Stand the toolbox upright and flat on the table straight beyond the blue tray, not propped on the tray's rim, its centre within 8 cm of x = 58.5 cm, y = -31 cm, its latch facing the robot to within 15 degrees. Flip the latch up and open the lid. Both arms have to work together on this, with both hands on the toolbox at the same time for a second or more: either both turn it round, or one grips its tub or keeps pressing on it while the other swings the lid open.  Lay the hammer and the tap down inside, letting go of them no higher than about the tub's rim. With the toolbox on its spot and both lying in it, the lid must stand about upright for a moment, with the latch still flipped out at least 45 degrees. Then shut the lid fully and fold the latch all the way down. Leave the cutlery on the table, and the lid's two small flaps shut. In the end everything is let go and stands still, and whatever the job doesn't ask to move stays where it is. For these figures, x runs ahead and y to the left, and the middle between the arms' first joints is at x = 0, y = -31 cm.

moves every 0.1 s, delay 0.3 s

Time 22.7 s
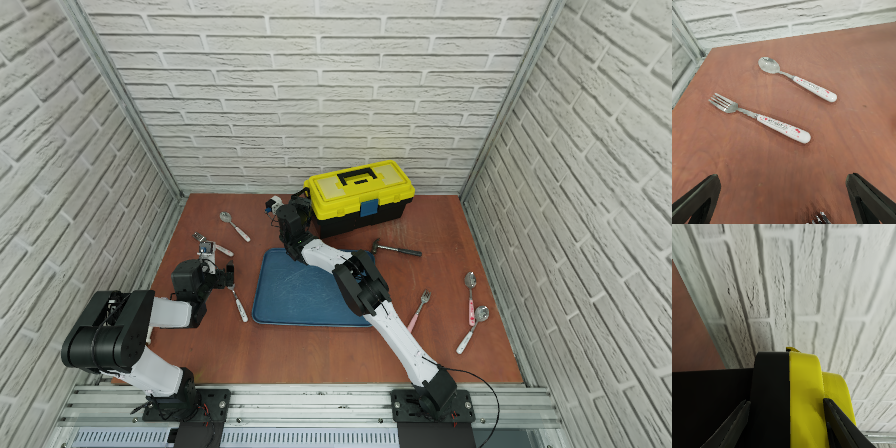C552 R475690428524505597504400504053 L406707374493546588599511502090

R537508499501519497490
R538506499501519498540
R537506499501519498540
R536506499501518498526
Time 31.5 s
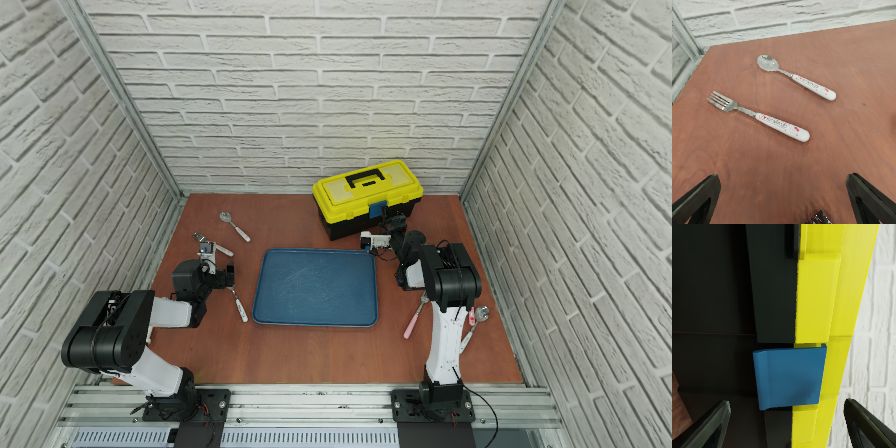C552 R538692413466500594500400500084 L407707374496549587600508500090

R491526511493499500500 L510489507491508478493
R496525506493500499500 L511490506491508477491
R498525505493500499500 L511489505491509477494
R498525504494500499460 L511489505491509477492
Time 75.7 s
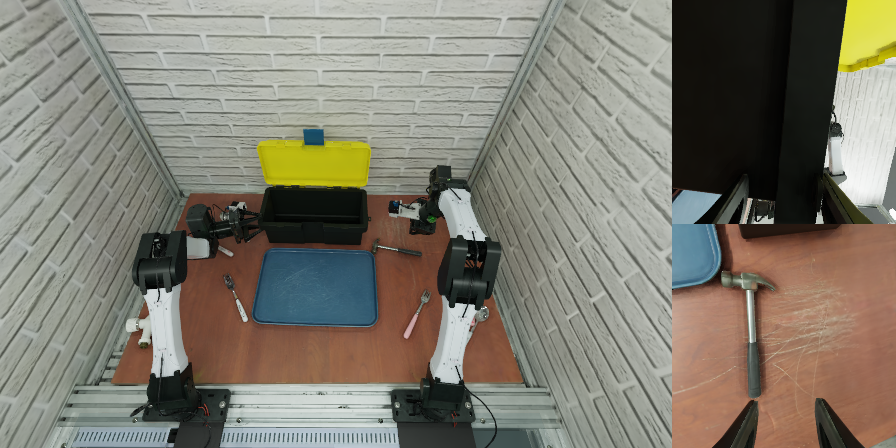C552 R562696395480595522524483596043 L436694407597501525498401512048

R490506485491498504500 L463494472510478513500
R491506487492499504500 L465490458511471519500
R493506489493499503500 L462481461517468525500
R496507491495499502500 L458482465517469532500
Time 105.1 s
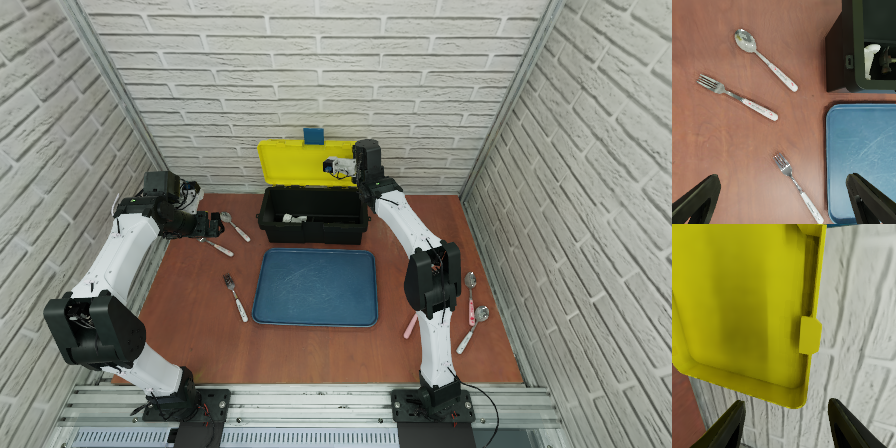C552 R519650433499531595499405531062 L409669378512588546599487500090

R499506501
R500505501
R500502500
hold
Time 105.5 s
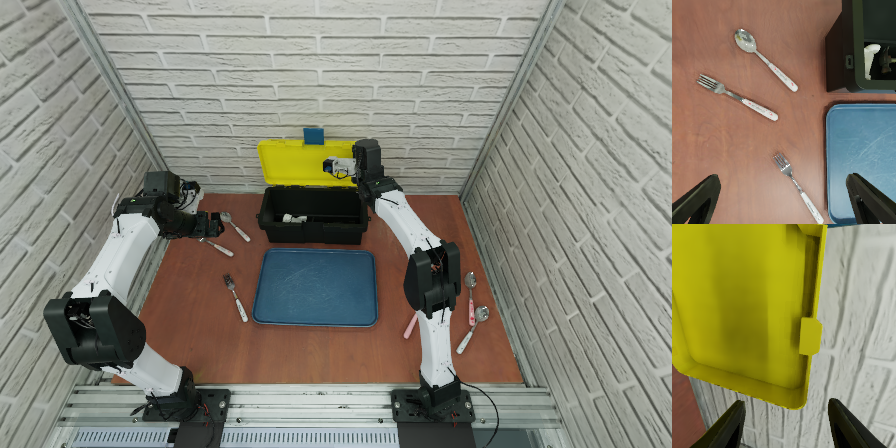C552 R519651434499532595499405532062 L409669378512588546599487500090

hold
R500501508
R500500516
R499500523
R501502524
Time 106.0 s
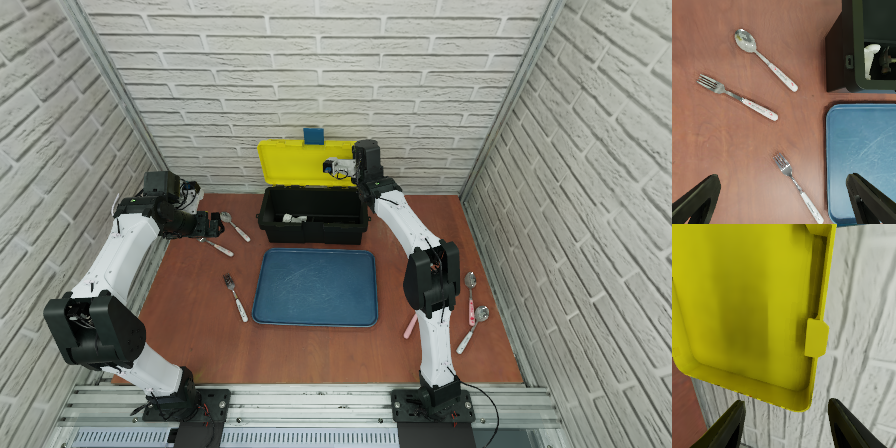C552 R518651435499532595499405532062 L409669378512588546599487500090

R503503522
R502504519
R501504513
R500508506
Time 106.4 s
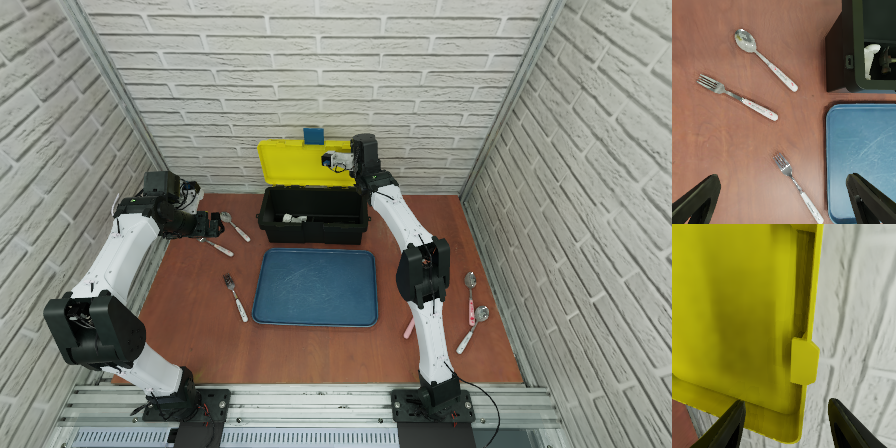C552 R518650442500530595500405530062 L409669378512588546599487500090

R500512501497498499500
R501510500
R501511500
R501507500
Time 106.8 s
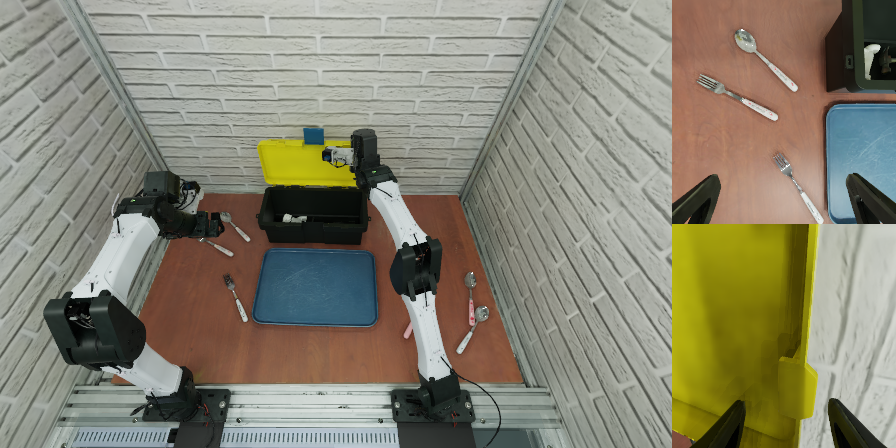C552 R518651446500531595500405531062 L409669378512588546599487500090

R501504500
R501499499
R502501497
R502501496
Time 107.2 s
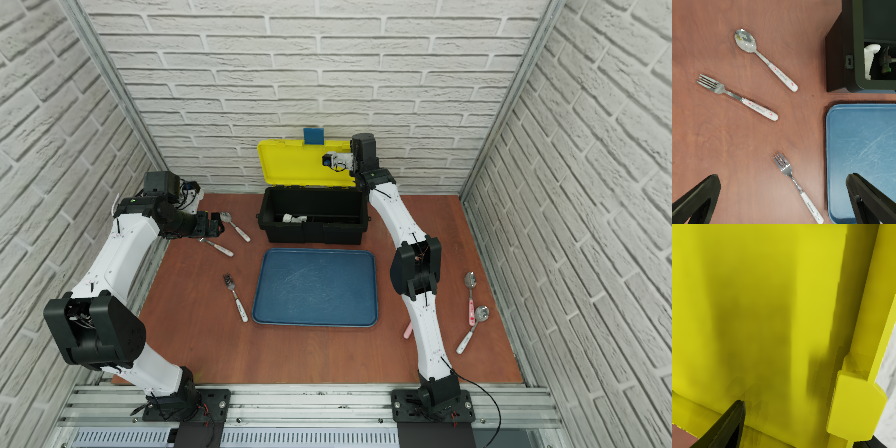C552 R518656447499532595499405532062 L409669378512588546599487500090

R502501495
R502501495
R502501495
R502501495
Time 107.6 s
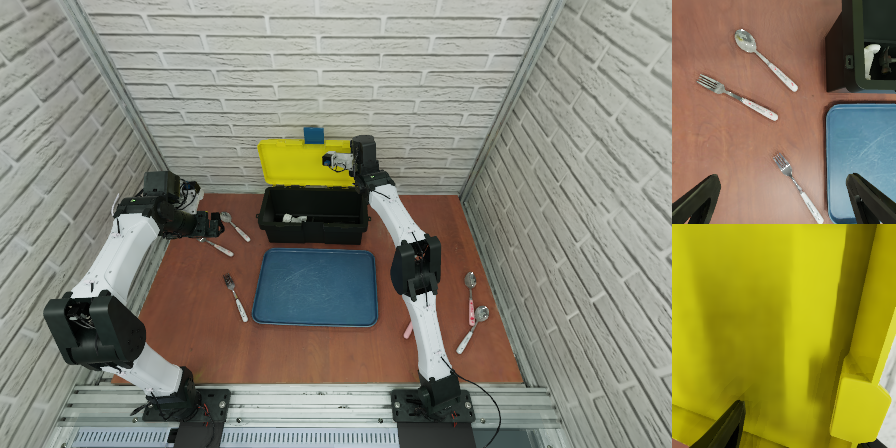C552 R518656447499531595500405531062 L409669378512588546599487500090

R502501495
R502501495
R501501495
R501501496
R502501497
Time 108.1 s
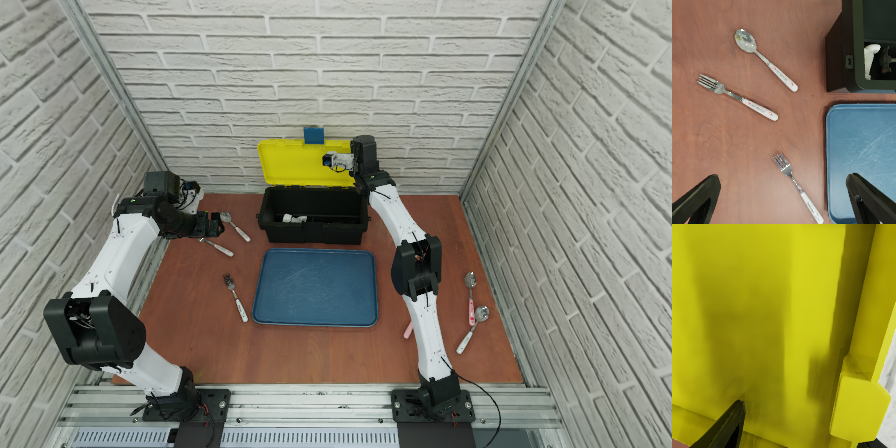C552 R518656447498531595500405531062 L409669378512588546599487500090

R501501498
R501501499
hold
hold
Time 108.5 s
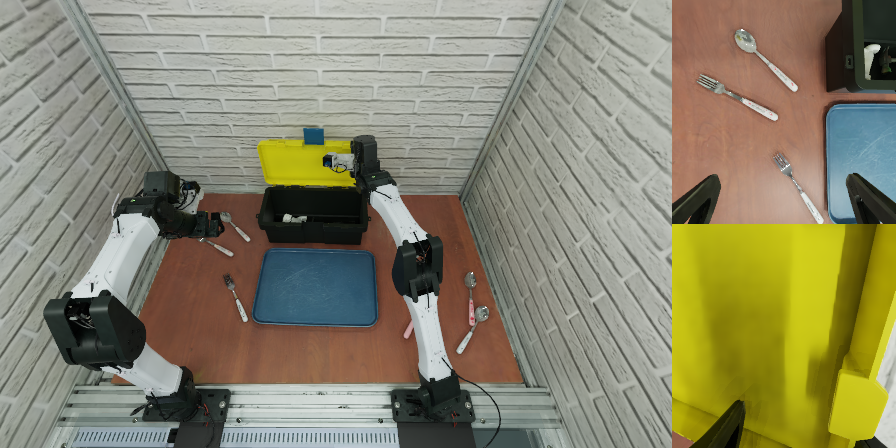C552 R518656446498532595499405532062 L409669378512588546599487500090

R501502497
R500502494
R500502486501501500500
R500502481
R500502477503502500500
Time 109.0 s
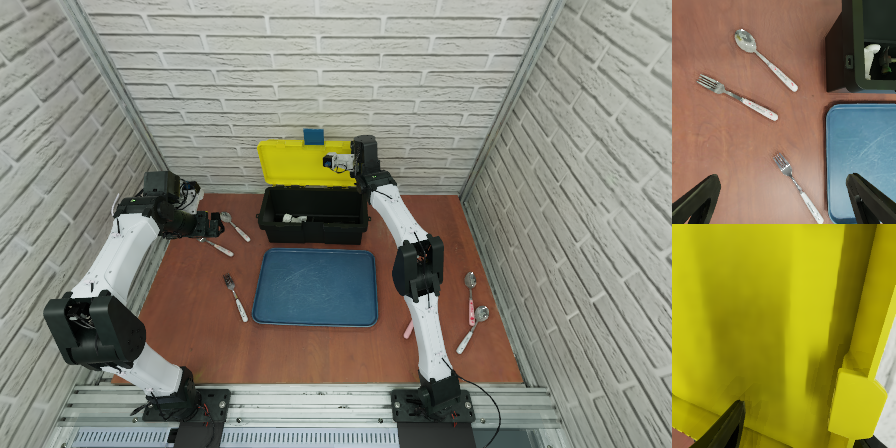C552 R518656444497533594499405533062 L409669378512588546599487500090

R500502477504502500500
R501501478505503500500
R501500479505503500500
R501500479504503500500
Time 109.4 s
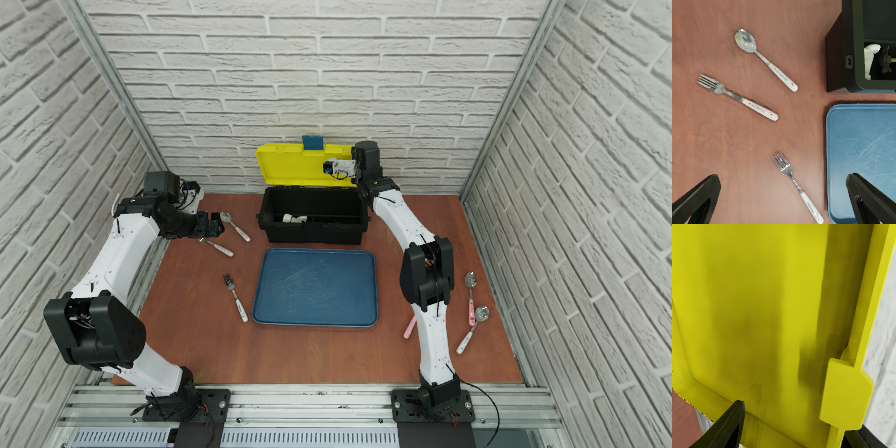C552 R518656435496532595498405532062 L409669378512588546599487500090

R501499479504503500500
R500499479504503501494
R500498479504503501494
R499499479505502502490
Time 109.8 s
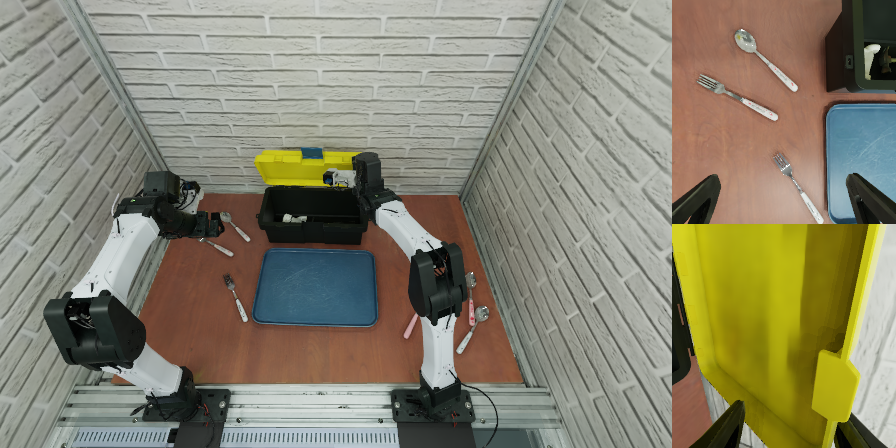C552 R519658426497532595497405532062 L409669378512588546599487500090

R498500480505502502493
R496501485508502503492
R495503490510502503495
R495504488512502504505
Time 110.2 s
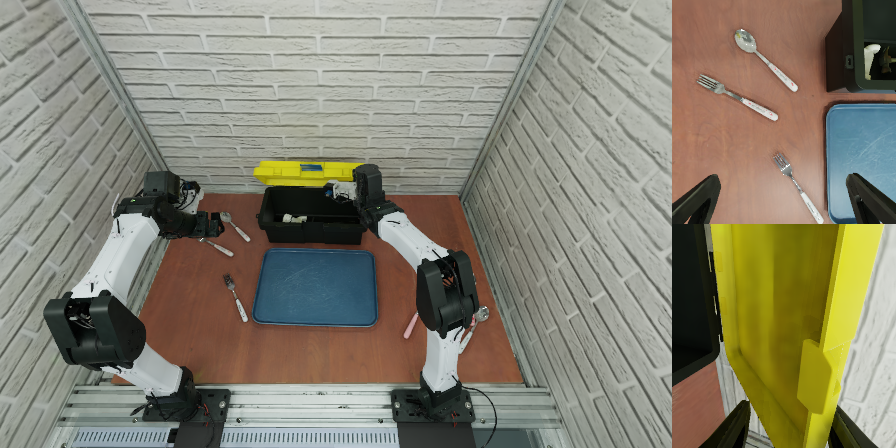C552 R519661418498534594495406534051 L409669378512588546599487500090

R495505484512501504507
R495506481512501503511
R495503482513501503507
R495501485515501504506
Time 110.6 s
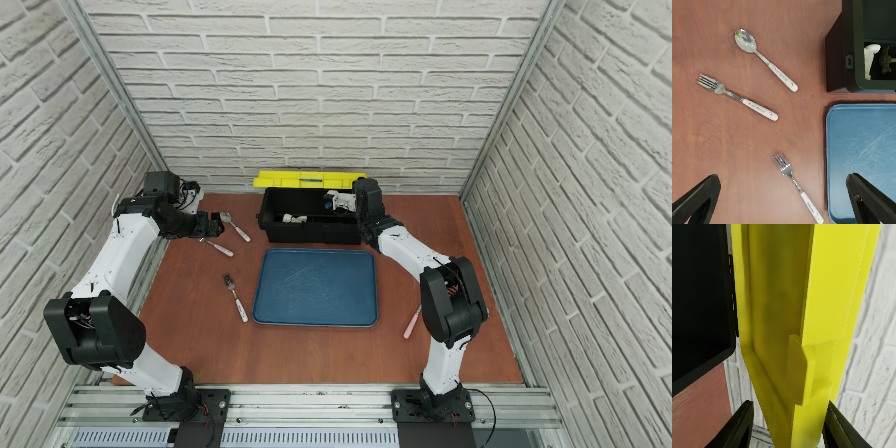C552 R519668411499529596496404529055 L409669378512588546599487500090

R495498487517500505500
R495496490518500506500
R494494493520500506500
R493493497521501507500
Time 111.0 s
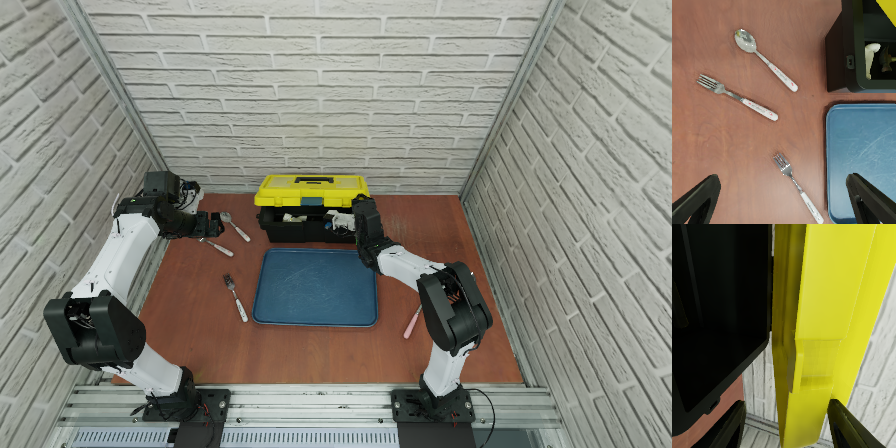C552 R520678404499529596494404529062 L409669378512588546599487500090

R492493501522501507500
R492487504519500507500
R493480505516500507500
R493475493514500506500
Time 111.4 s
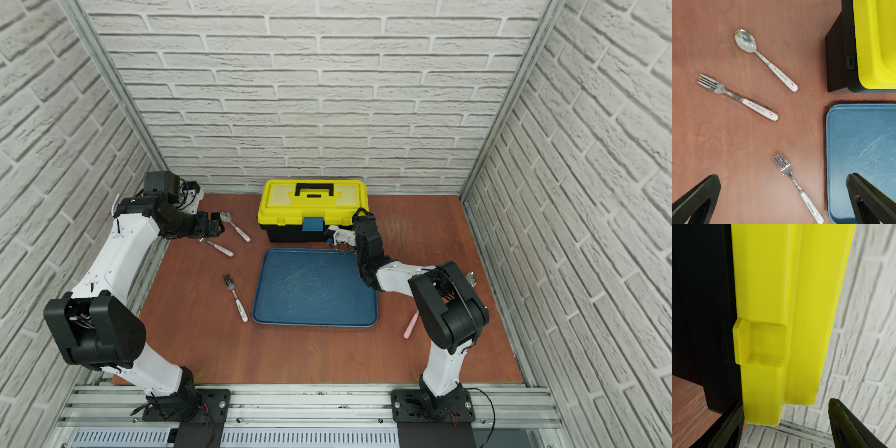C552 R520686400499522598493403522062 L409669378512588546599487500090

R493475482513500506500
R482474473511500505489
R472464472511500506489
R473458481513501507493
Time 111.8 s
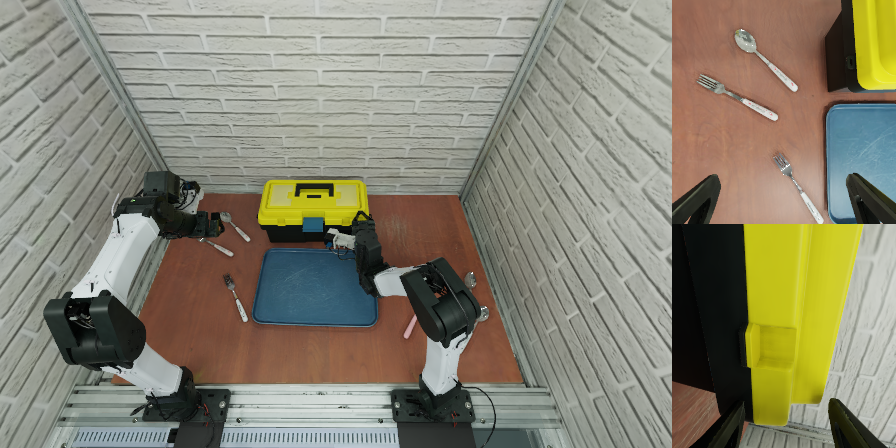C552 R519689396499518598493402518060 L409669378512588546599487500090

R471462489511501507479
R469470495508502506479
R460470498506502506489
R466471501506501506500
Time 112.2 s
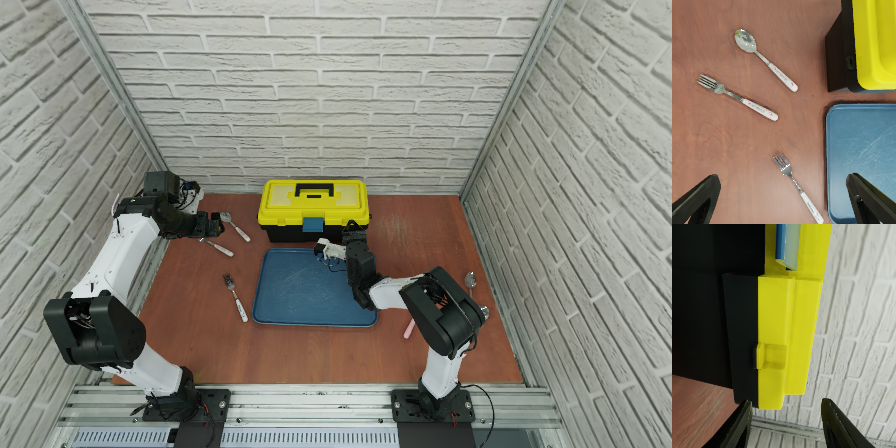C552 R511684389497514599494401514042 L409669378512588546599487500090

R466482503504501506483
R467495503501500504484
R462498504500499504491
R467496502500499505500
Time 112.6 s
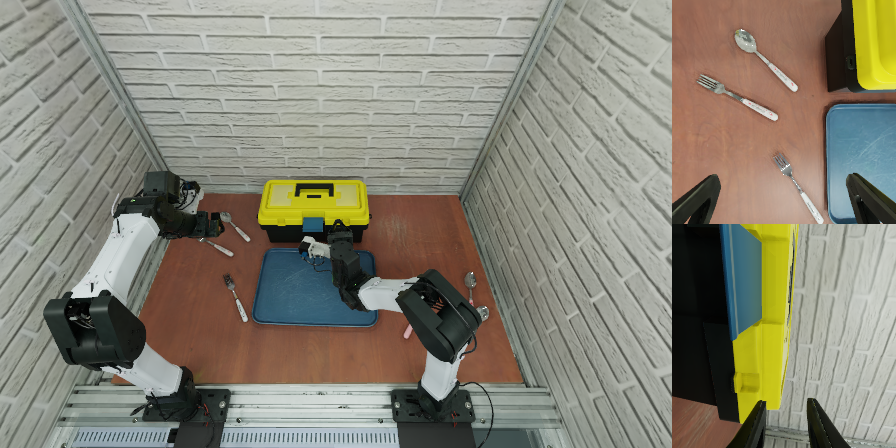C552 R500678388496512599494401512020 L409669378512588546599487500090

R472495503501499506485
R476495504501499506485
R475497505501499506500
R475496504502499506500
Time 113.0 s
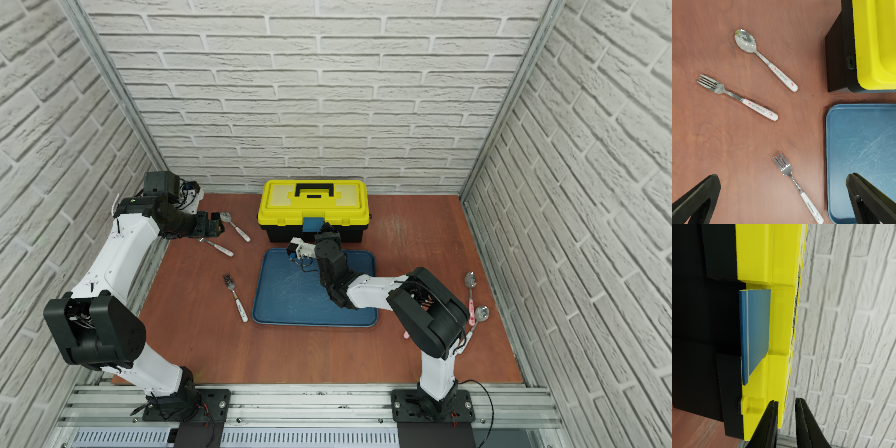C552 R493679387494516599493401515004 L409669378512588546599487500090

R477495503502499506500
R480494503502499506500
R481493504503499506500
R481492504503499507500
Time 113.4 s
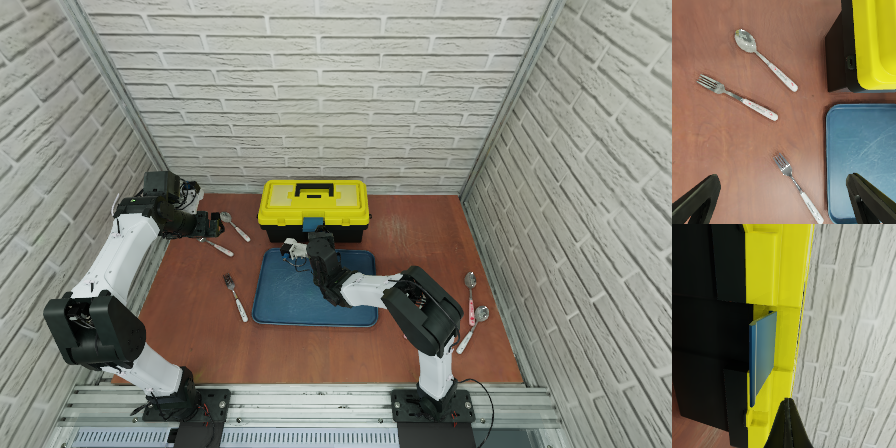C552 R487681387492519598492402518000 L409669378512588546599487500090

R480493504503499507500
R482493503503499507500
R484492503504500507500
R487491504504500506500
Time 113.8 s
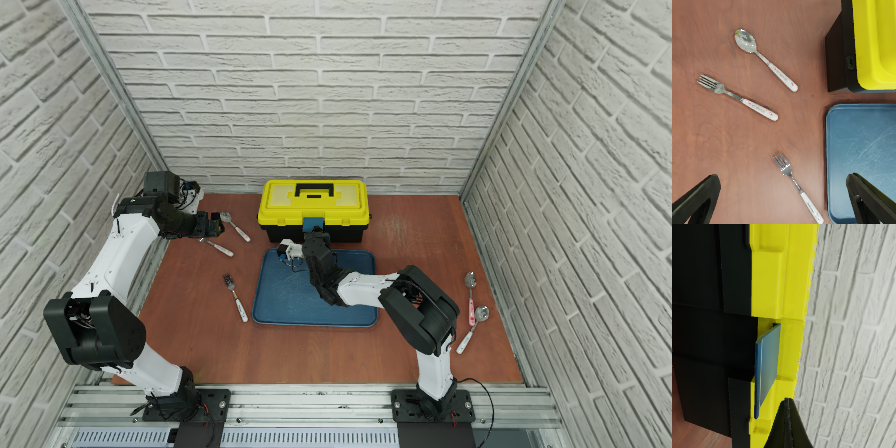C552 R485682387491520598491402519000 L409669378512588546599487500090

R487490504504500506500
R488489504504500507500
R488489504504500507500
R490491503504500506500
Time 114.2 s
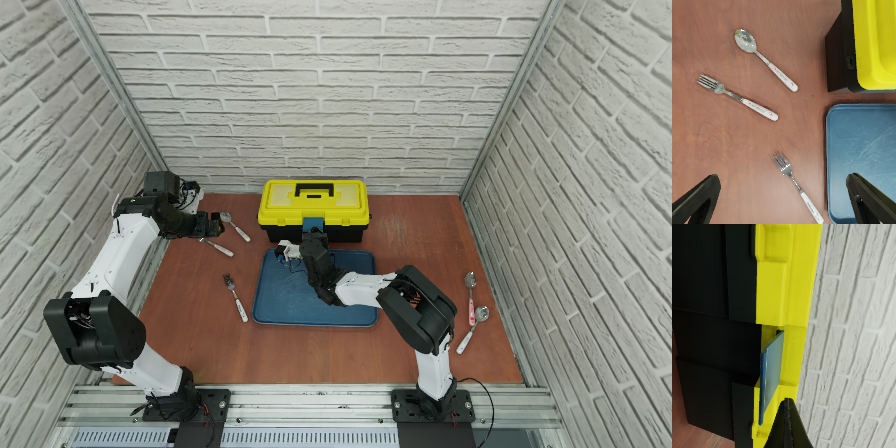C552 R484682387491521597491402520000 L409669378512588546599487500090

R494492502504500505500
R497493501503501504500
R499494501502501503500
R500496501
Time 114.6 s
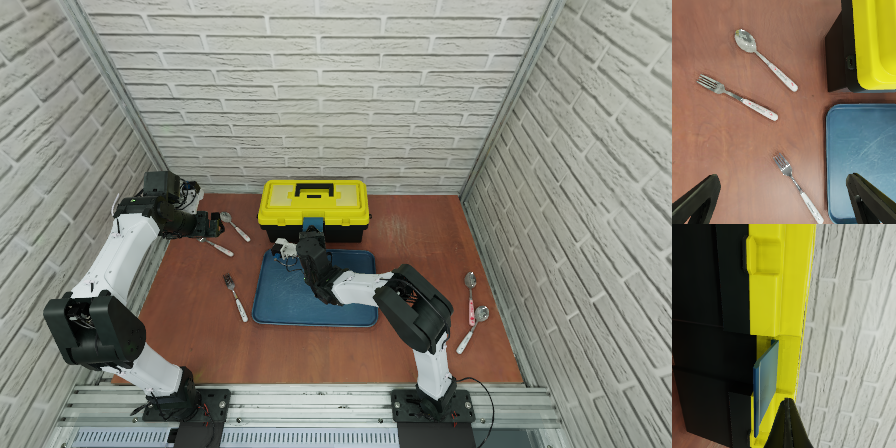C552 R482681388490518598495402518000 L409669378512588546599487500090

hold
hold
hold
hold
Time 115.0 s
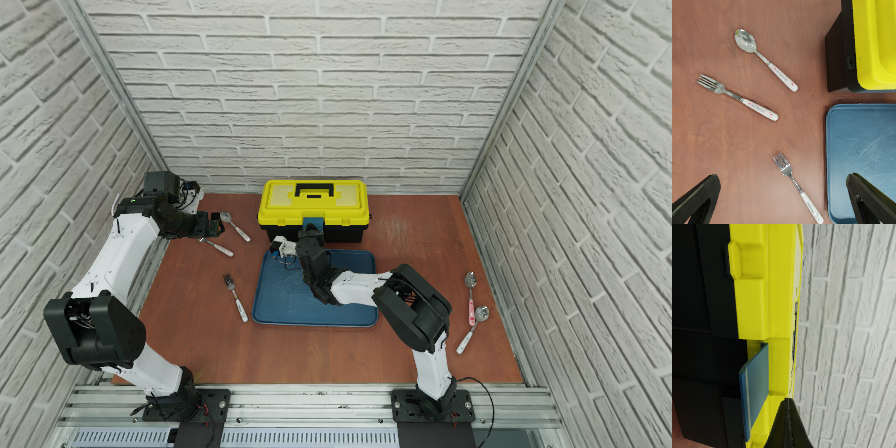C552 R481679388490516598498401516000 L409669378512588546599487500090

R503513503500498499500
R506525507500496499500
R507530507499496499500
R507533505499497497500
R504526504499498498500
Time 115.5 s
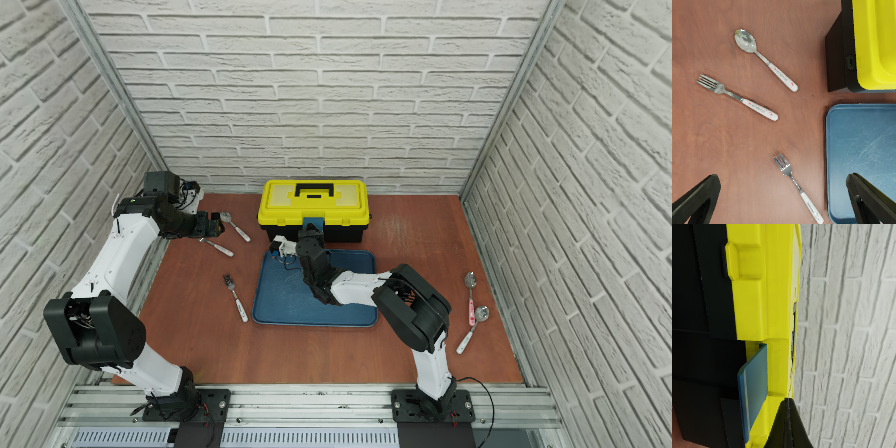C552 R481680389489515598499401515000 L409669378512588546599487500090

R502522504
R503524506499498498500
R504526508499498497500
R505525511498499497500
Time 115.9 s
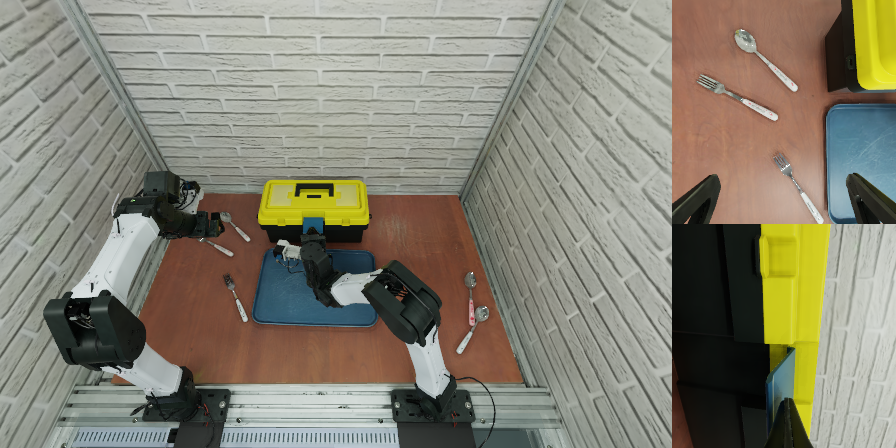C552 R481687390488515598499401515000 L409669378512588546599487500090

R505522513498499497500
R504516515499499497500
R502510516
R502506515
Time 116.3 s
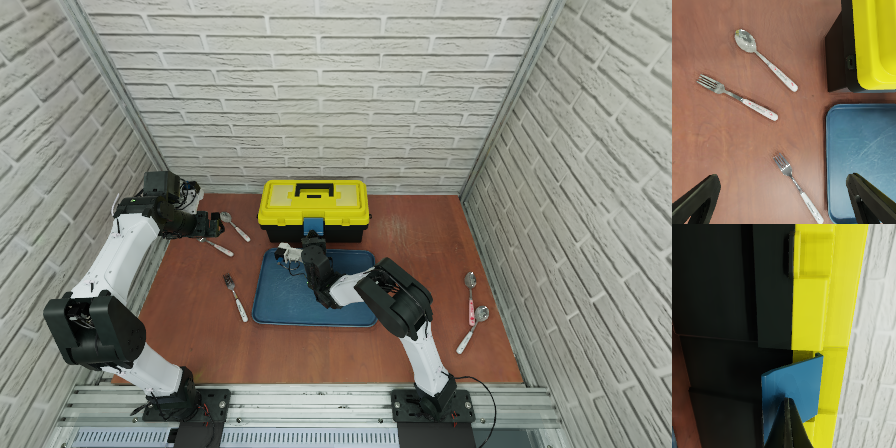C552 R482695393488516598498401516000 L409669378512588546599487500090

R502504514
R502502510
R502501507
R503501506
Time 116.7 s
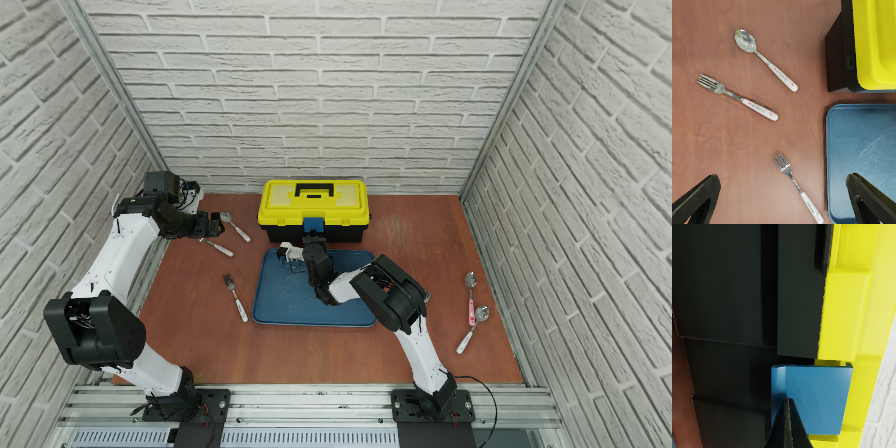C552 R482698397488516598498401516000 L409669378512588546599487500090

R503500506
R504500493500499499514
R504500480500500499506
R503497466500500499536
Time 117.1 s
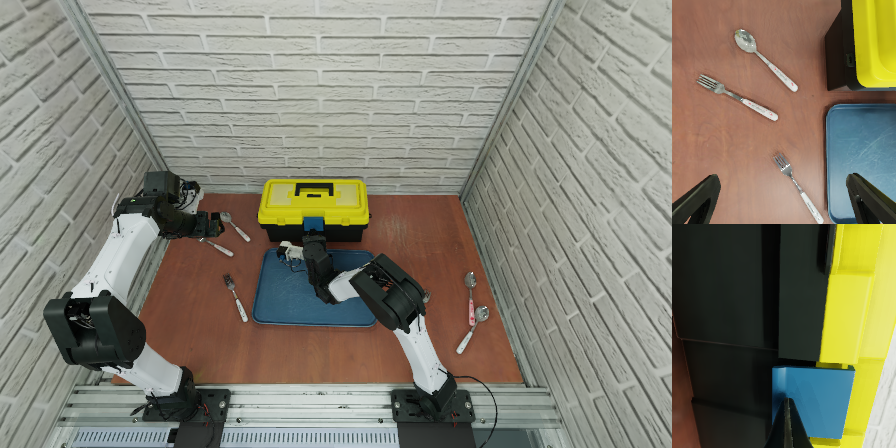C552 R481698398487516598497401516000 L409669378512588546599487500090

R503490460500501500530
R499478461502501502519
R498471466504501504540
R502475472503502504540
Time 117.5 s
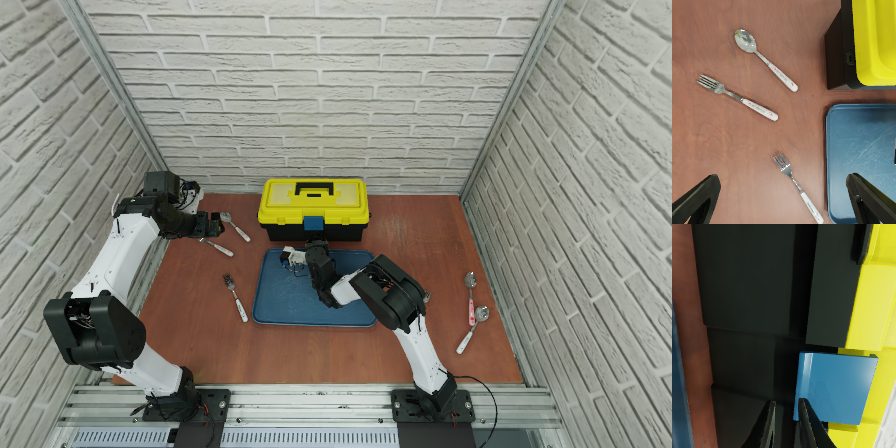C552 R484703392487520597493402520038 L409669378512588546599487500090

R505482476502502503535
R504486478501502502515
R504486480501502503508
R503486482501501503500
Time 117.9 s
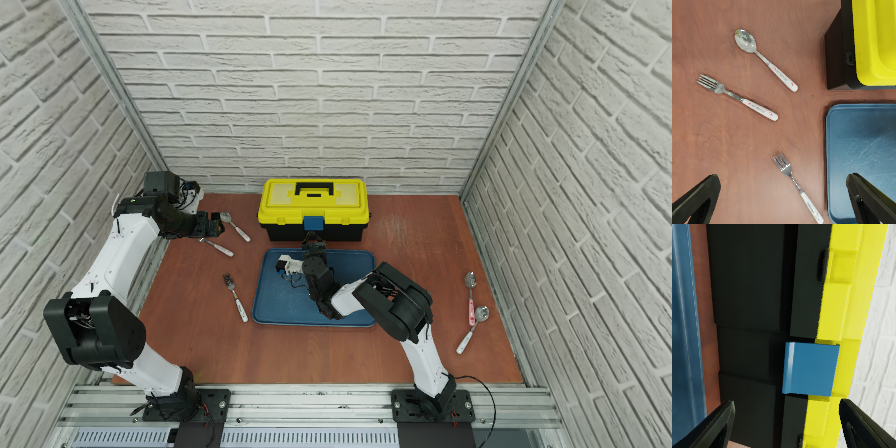C552 R482697384486518598494402517088 L409669378512588546599487500090

R503487482501501503500
R503488482
R502488482
R502488484
